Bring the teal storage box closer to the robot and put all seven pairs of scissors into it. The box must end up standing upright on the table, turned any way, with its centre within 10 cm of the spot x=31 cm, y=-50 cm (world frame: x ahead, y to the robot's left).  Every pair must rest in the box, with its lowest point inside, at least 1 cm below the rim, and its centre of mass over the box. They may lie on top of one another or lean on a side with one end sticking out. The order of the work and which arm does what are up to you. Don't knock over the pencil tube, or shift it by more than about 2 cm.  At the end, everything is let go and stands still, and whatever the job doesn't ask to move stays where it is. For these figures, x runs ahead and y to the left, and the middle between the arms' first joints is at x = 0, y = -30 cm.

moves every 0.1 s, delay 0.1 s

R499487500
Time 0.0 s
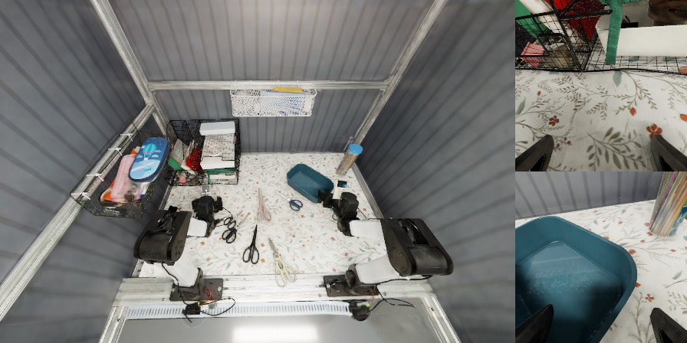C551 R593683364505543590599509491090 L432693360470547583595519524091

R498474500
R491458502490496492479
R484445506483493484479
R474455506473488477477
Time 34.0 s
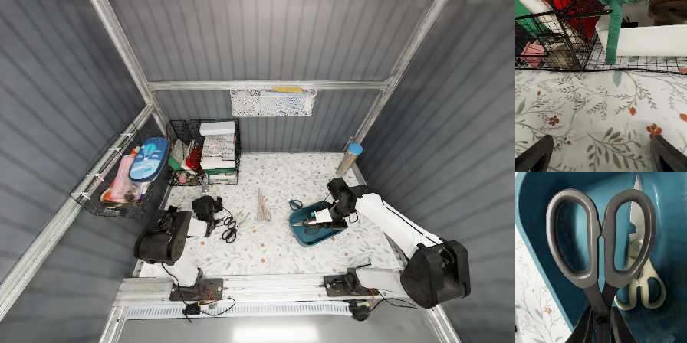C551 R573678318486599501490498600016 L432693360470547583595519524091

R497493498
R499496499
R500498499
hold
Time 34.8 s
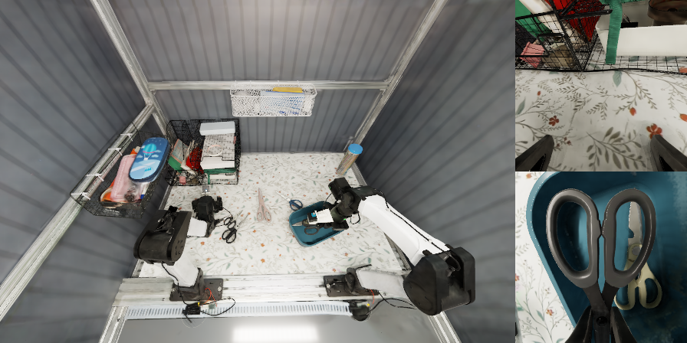C551 R572677317484599501490497600016 L432693360470547583595519524091

hold
hold
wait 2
R501514501
R502527502
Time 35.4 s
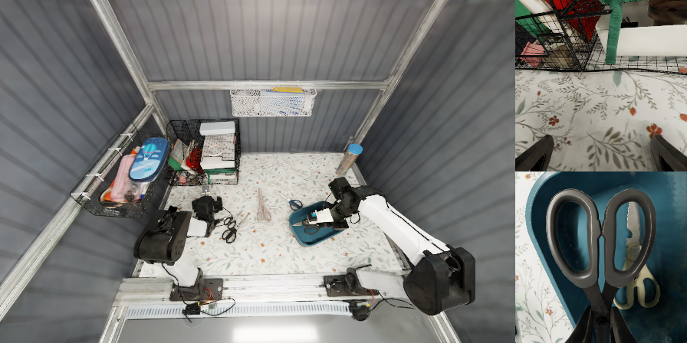C551 R572677318484599502491496599016 L432693360470547583595519524091

R502542502
R502551502
R500548505
R499542507
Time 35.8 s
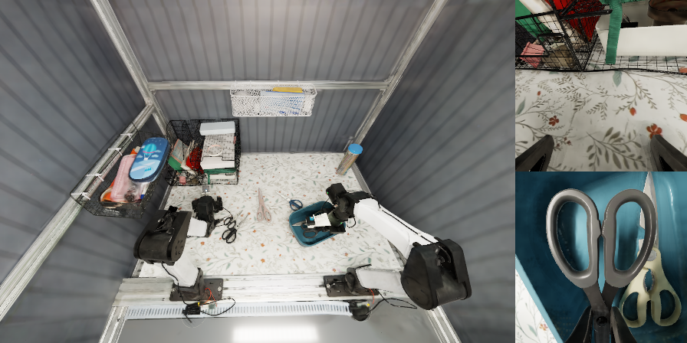C551 R573690316485599498491500600016 L432693360470547583595519524091

R499532509504500501490
R499526507503500501490
R500517505
R500512502
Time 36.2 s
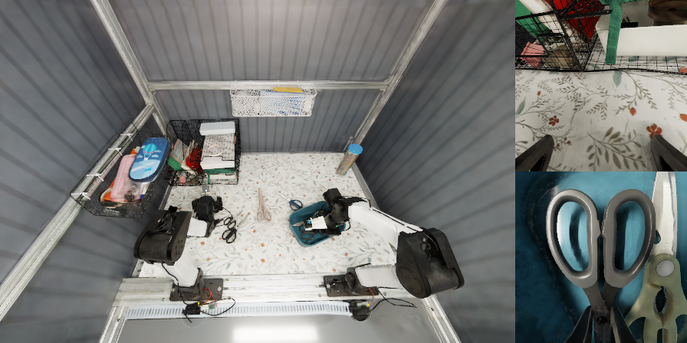C551 R573697318484599501492497600016 L432693360470547583595519524091

R500508500501499500518
R501508498500499500518
R501508496499499500515
R501508495
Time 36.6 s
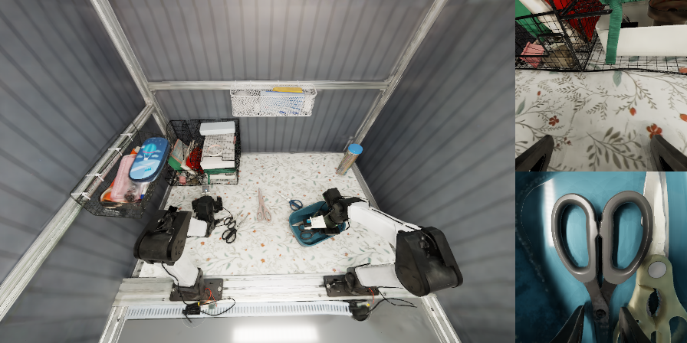C551 R573698319484599503492496600032 L432693360470547583595519524091

R501506495
R501504497
R501503496
R501502497
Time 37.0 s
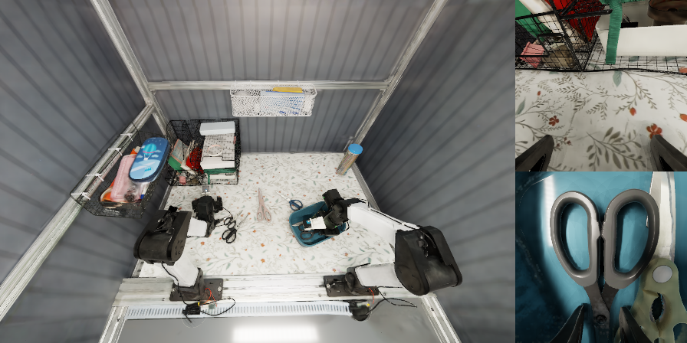C551 R573699319483599502491496600032 L432693360470547583595519524091

R501501497
hold
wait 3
R500489498
R500477498
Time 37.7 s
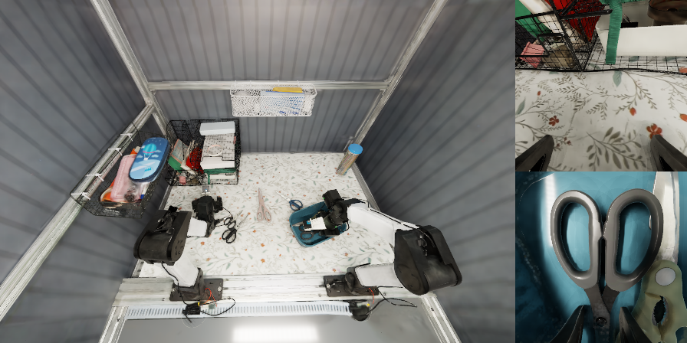C551 R573699318483599502491497600032 L432693360470547583595519524091

R497455503
R494436511502501500500
R484435524503507500500
R476445528501513499500
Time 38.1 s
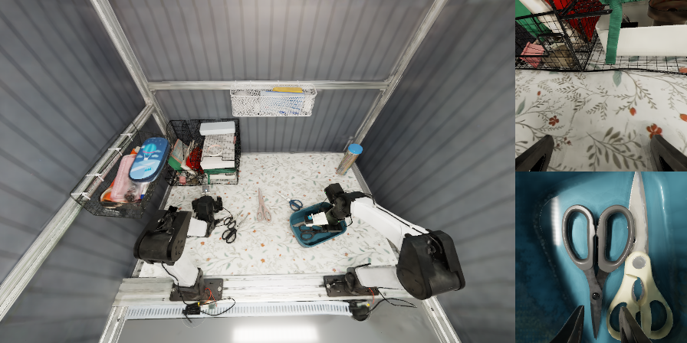C551 R571684323483598503492495600032 L432693360470547583595519524091

R465466538497525498500
R459483549496536498500
R456494558497544498505
R455496562500548499505
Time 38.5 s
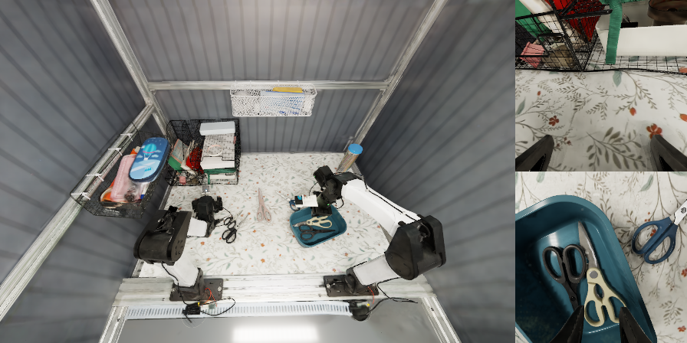C551 R559677336485599502515500599034 L432693360470547583595519524091

R458499562503546500500
R459503561504542500500
R466511553505533501500
R470516547505526501500
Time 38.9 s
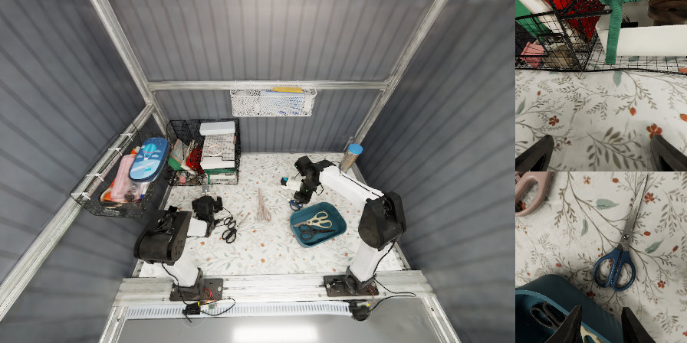C551 R546682354489599505554502584036 L432693360470547583595519524091

R479515534505517501500
R482511528506511501500
R486502521507507501500
R489496518508504501500
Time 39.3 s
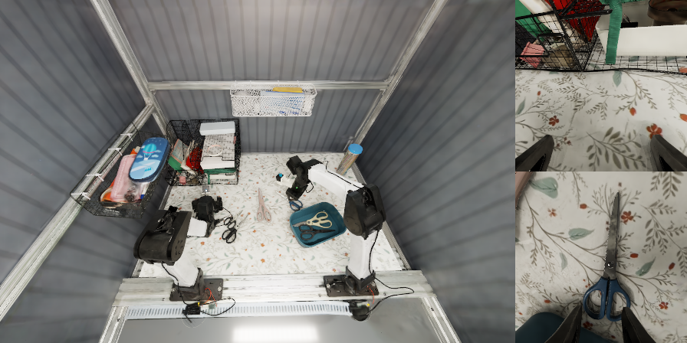C551 R544688358491599504562502578036 L432693360470547583595519524091

R490493516508503501500
R491492516508502501500
R491492515507501501500
R491492514507501501500
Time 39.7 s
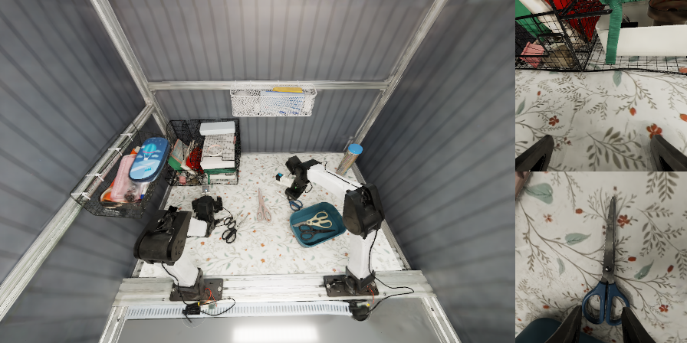C551 R544687359491599506563501577036 L432693360470547583595519524091

R492494512506501501500
R495498507504501501500
R499500504
hold
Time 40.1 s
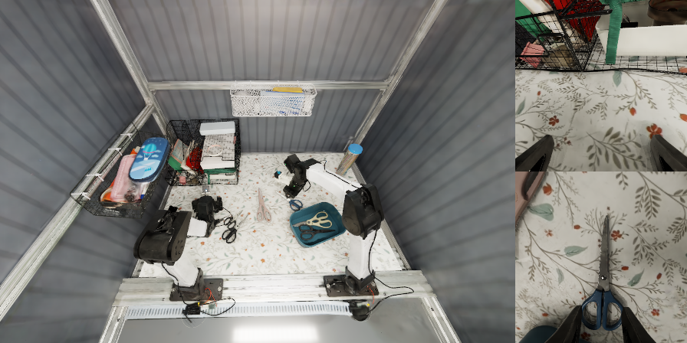C551 R541686362490599512564497577036 L432693360470547583595519524091

hold
hold
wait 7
R500511498499501500500
R500521499499502500500
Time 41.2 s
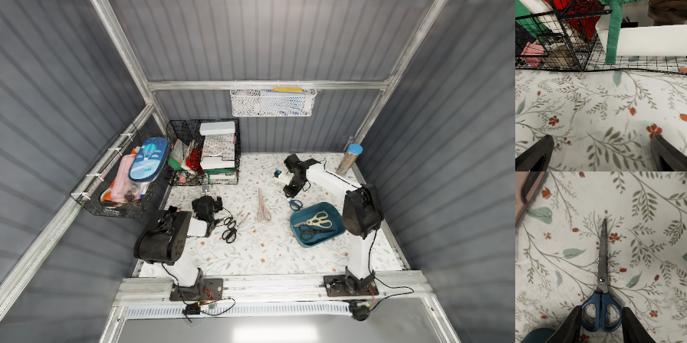C551 R541686362490599512564497577036 L432693360470547583595519524091

R500528500499503500500
R500531502500503500500
R499528504
R498524505
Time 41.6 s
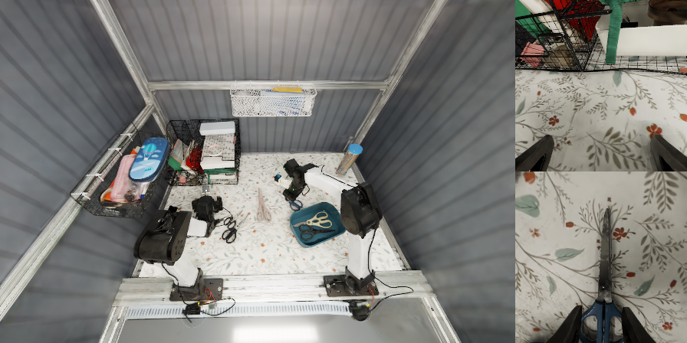C551 R542696360491599510565499576036 L432693360470547583595519524091

R497517506
R498514505
R499509504
R500506503
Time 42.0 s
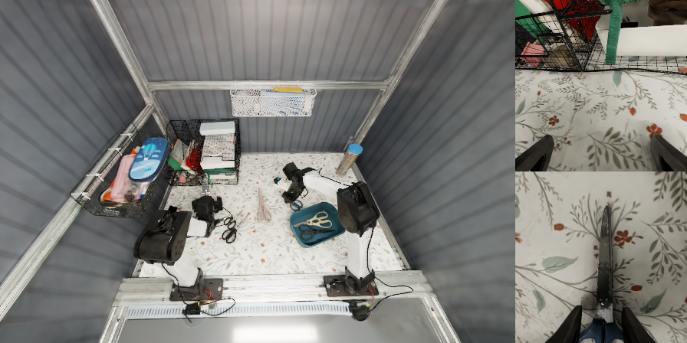C551 R542699361490599511566498575036 L432693360470547583595519524091

R500504502
R500503501
R501503500
R501504500
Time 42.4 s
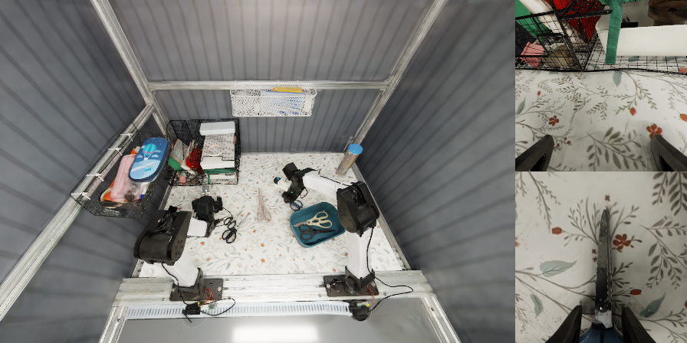C551 R541699362490599512566498575036 L432693360470547583595519524091

R501504500
R501503500
hold
hold
R500501500499500500463
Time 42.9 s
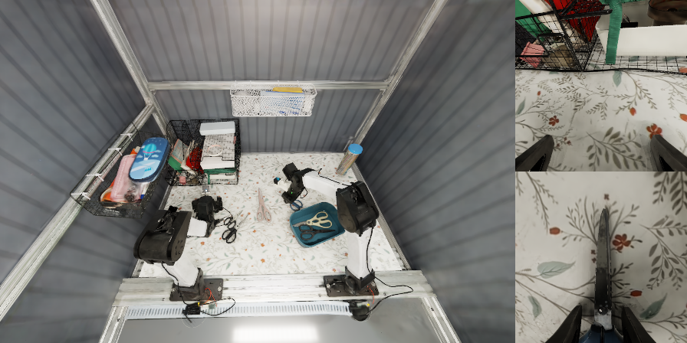C551 R541700362490599512566498575036 L432693360470547583595519524091

R500501500499500500463
R500501499499500500484
R500501499499500500485
R500501499499500500485
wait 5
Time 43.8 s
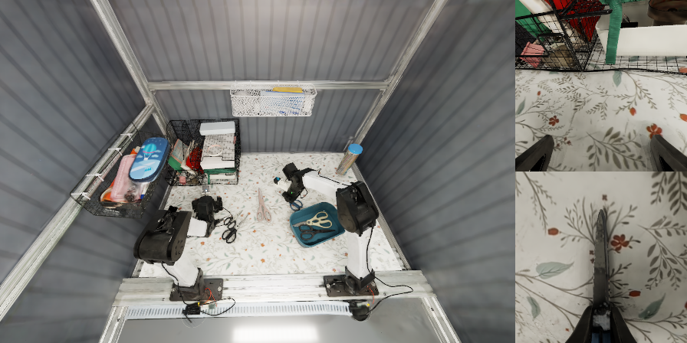C551 R541700362490599512566498575015 L432693360470547583595519524091

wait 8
R499488499
R500475499
R498452504
R496432510502499501490
R498427509503494501490
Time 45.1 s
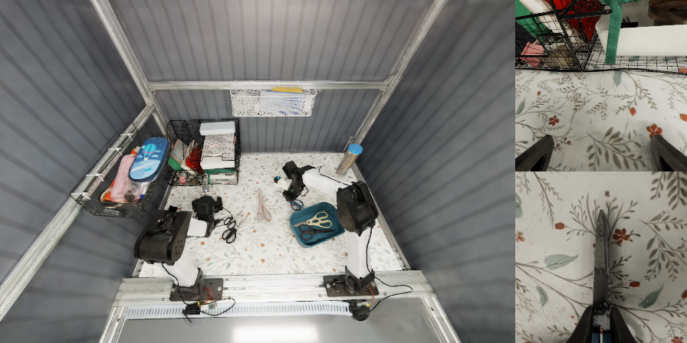C551 R540689365490599511566498575015 L432693360470547583595519524091

R504434501502489500490
R521454475499478497490
R534464456498469497490
R544471444500460498490
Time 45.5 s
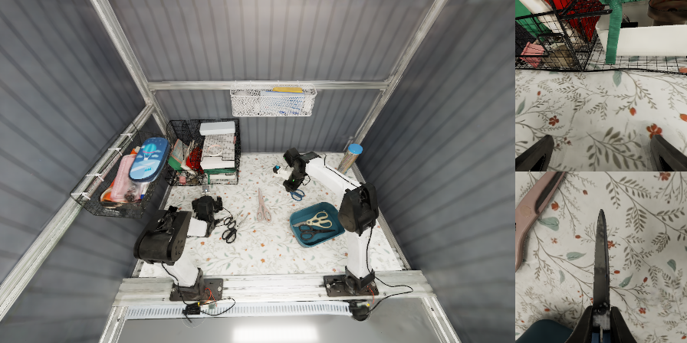C551 R545680359490599505552501586015 L432693360470547583595519524091

R546469442503454501490
R543474444506451504490
R541483445507451505490
R536492452507460504490
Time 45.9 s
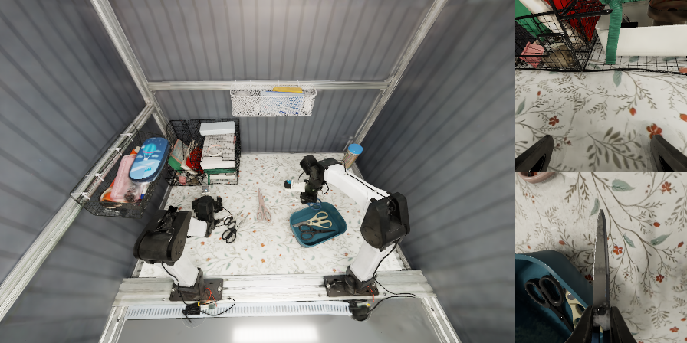C551 R558677342488599498519504598015 L432693360470547583595519524091

R531495460508468504490
R521494475509478504490
R515494483508486504490
R506492493508491504490
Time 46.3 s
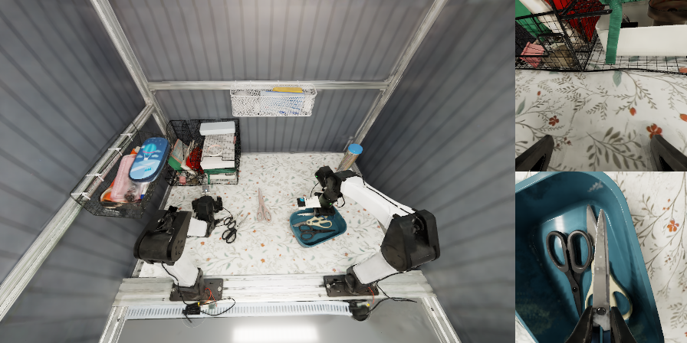C551 R567679330487599495496504600015 L432693360470547583595519524091

R502490498508494503490
R499489501507495503490
R499488502507496502490
R499488501507497502490
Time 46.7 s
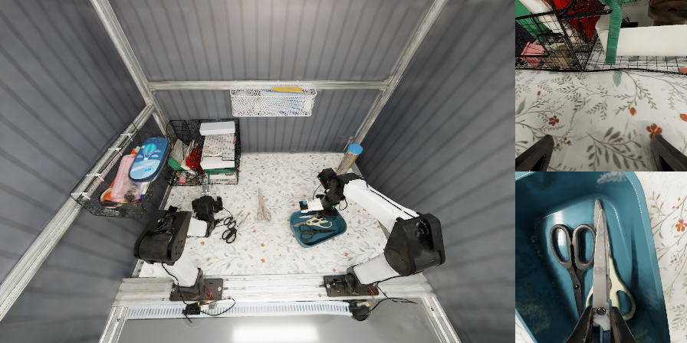C551 R568680329486599496493503600015 L432693360470547583595519524091

R499488501506497502490
R500489500505498502490
R500493500503498501490
R500498499
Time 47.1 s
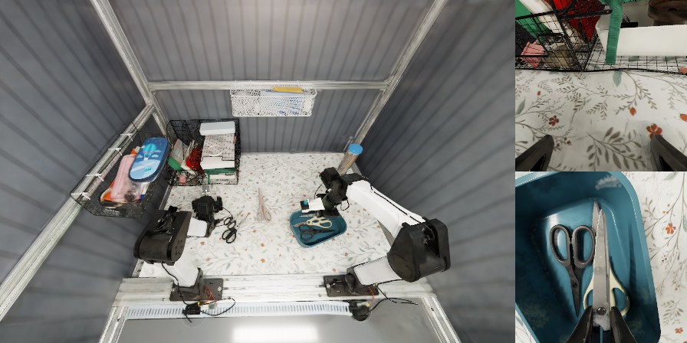C551 R568677330484599501491498600015 L432693360470547583595519524091

hold
hold
hold
R502512498500502500490
R503524496500503500490
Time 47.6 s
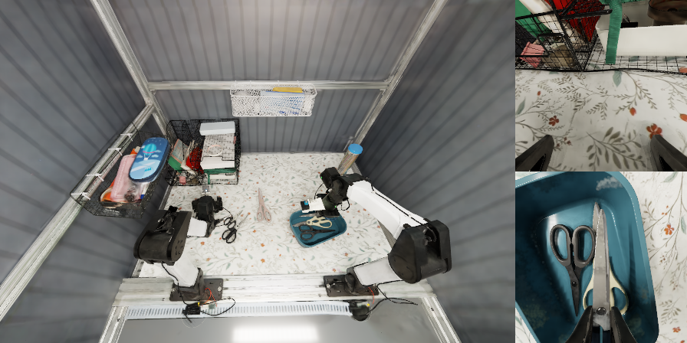C551 R568677329484599501490498600015 L432693360470547583595519524091

R503536496500504500490
R501539502502504500490
R499536508504504501490
R498533512504503501490
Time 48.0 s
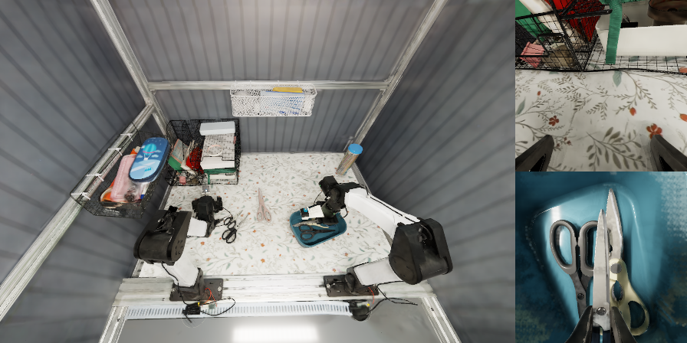C551 R569689325484599499491500600015 L432693360470547583595519524091

R498527512503503500490
R498523511502503500490
R499515508501503500490
R499510506
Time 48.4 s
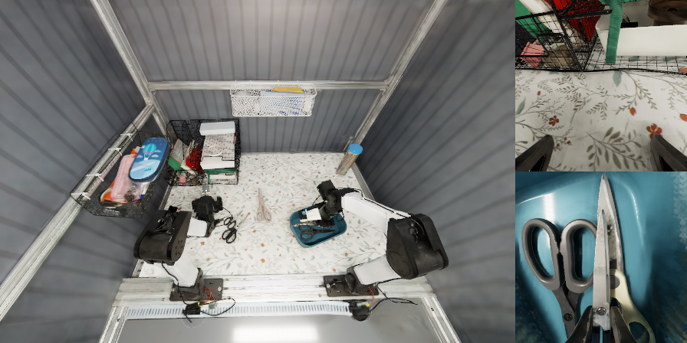C551 R568695327484599502492496600015 L432693360470547583595519524091

R500507504499503500518
R500506502499503499518
R501507501498502499515
R501507500498502499500
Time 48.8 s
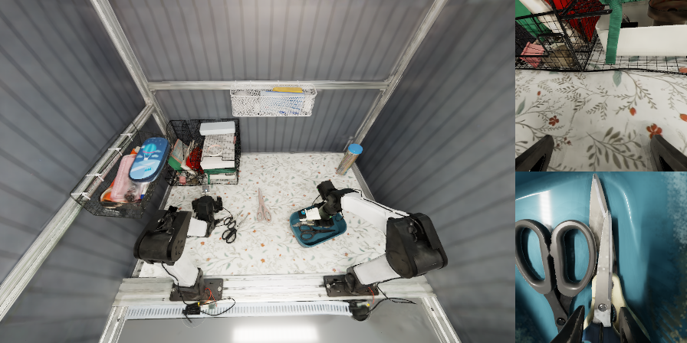C551 R568696328483599503493496600032 L432693360470547583595519524091

R501506500
R501503500
R501503500
R501503500
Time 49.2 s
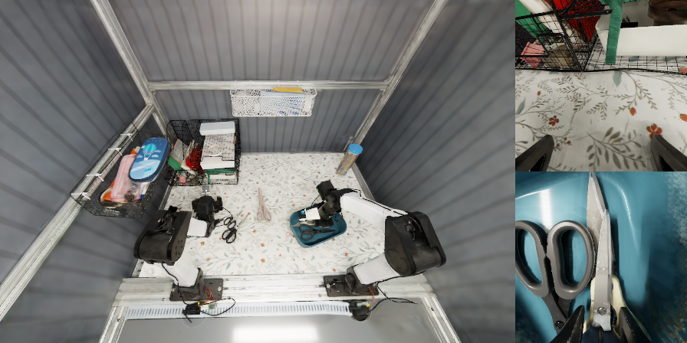C551 R568696328483599503494496600032 L432693360470547583595519524091

R501503500
R501503500
R501503500
R501503500
R501503500
R501503500
R501503500
R501503500
R501503500
R501503500
R501503500
R501491499
R501479499
R498457501499503499500
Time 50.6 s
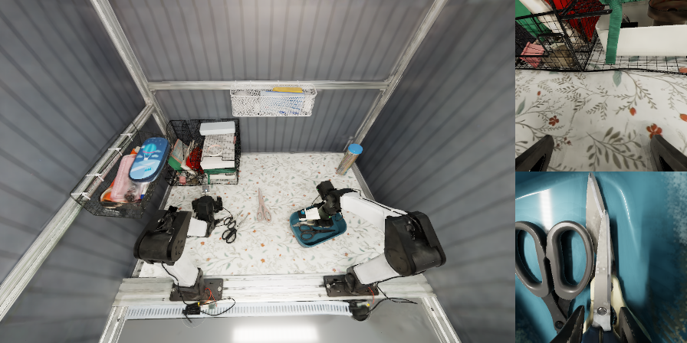C551 R568696328484599502494497600032 L432693360470547583595519524091

R495437503500505499500
R481437508500513499505
R469446507499519498505
R456468507497529497507
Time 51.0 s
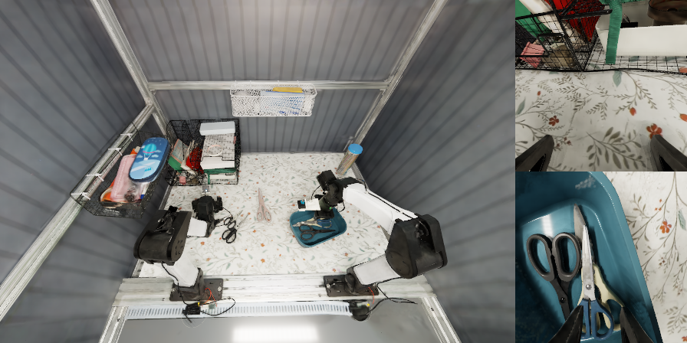C551 R561678334483598506506495600037 L432693360470547583595519524091

R451485511495539496500
R450495517495547496506
R450495522498552496500
R452491525501555498506
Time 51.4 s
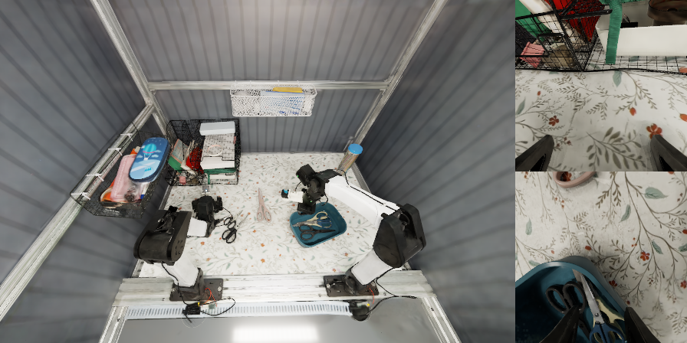C551 R543678339490599505544500590044 L432693360470547583595519524091

R453489526503555499500
R452493526503556500500
R450497527504556500500
R447505527504553500500
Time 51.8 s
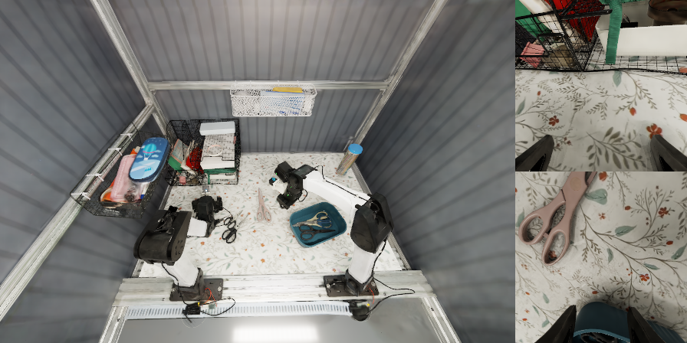C551 R526680346494599509582499557047 L432693360470547583595519524091

R446510527504549500500
R453510525504539501500
R461509522504530500500
R473503516504520500500
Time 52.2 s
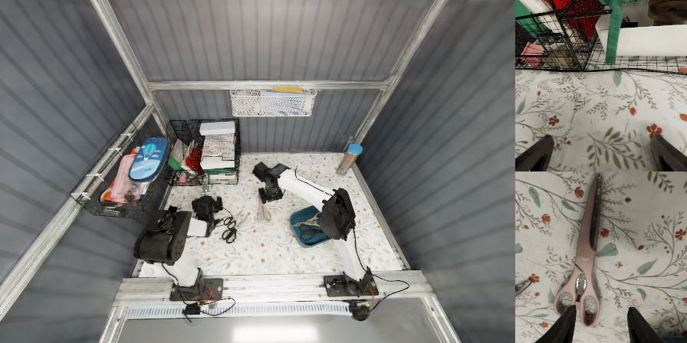C551 R510687354497599512597500524047 L432693360470547583595519524091

R479499512504512499500
R490495506503507498500
R496492503503503498500
R500491501503501498500
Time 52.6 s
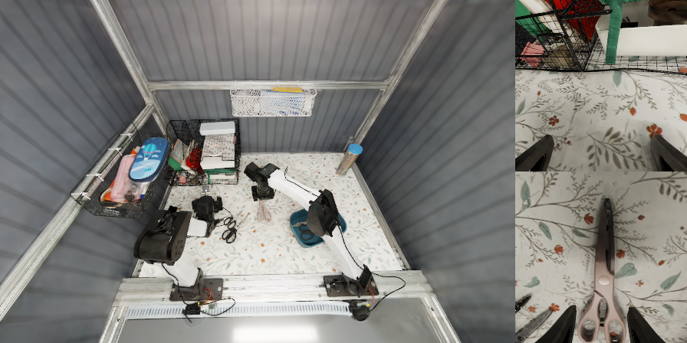C551 R506688356498599512599500515047 L432693360470547583595519524091

R501491501503500498500
R500490502504500499500
R499490502504499499500
R498491502504499499500
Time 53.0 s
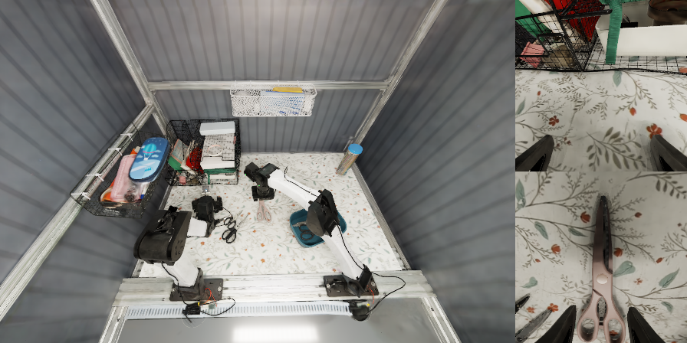C551 R506688355500599513599498515047 L432693360470547583595519524091

R498491502503499500500
R499493501
R500496501
R501497501
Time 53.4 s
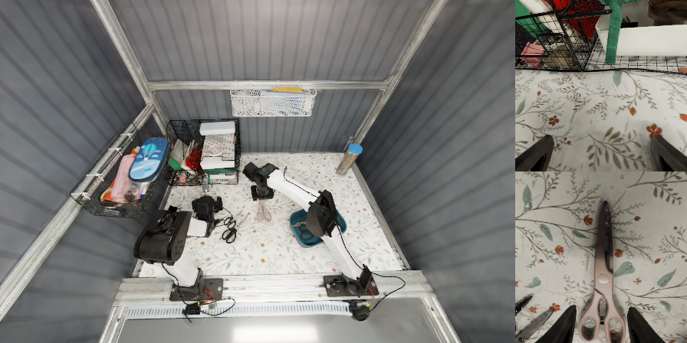C551 R506687356500599515599498515047 L432693360470547583595519524091

R501497500
R500497500
R501497500
R501497500
R501497500
R501497500
R501497500
R501497500
R500497500
R501498500
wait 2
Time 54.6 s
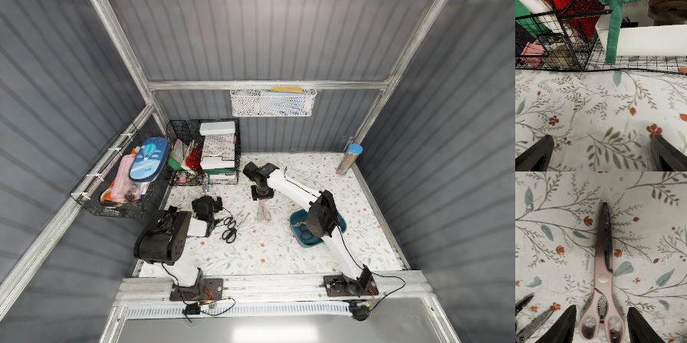C551 R506686356500599515599498515047 L432693360470547583595519524091

hold
R500502499
hold
hold
hold
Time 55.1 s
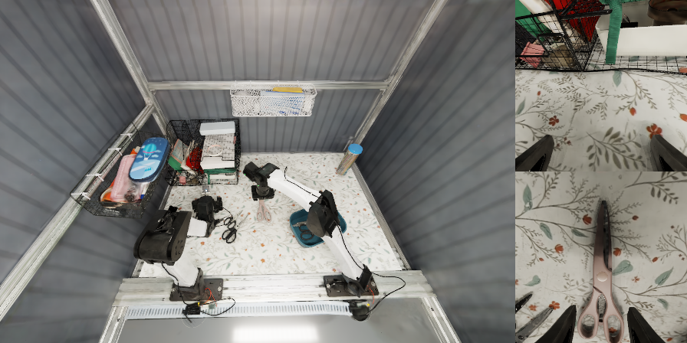C551 R506686355500599515599497516047 L432693360470547583595519524091

hold
R500510499
R500520499500499500500
R499527500
R496528503502499502500
R493522506503499503500
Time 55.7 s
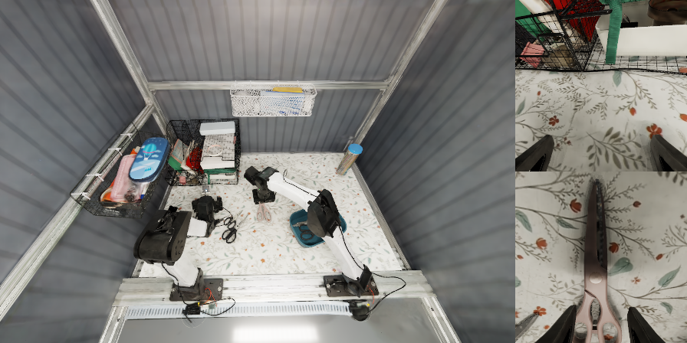C551 R508694353503599512598495517047 L432693360470547583595519524091

R492518508504499504500
R491511509504500504500
R492510507503500504500
R493505506502500503500
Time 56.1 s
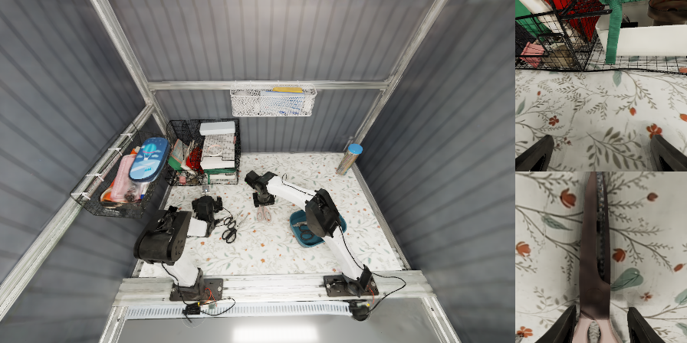C551 R508699354502599513598496517047 L432693360470547583595519524091

R495504505
R495503504
R496503503
R496503503
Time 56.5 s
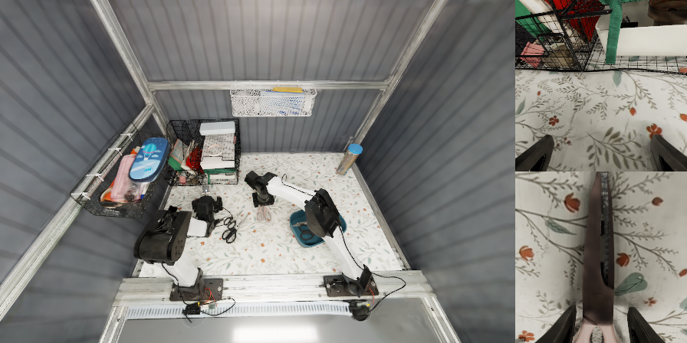C551 R507700354501599514598497517047 L432693360470547583595519524091

R497503503
R498503502
R499503501
R499503500
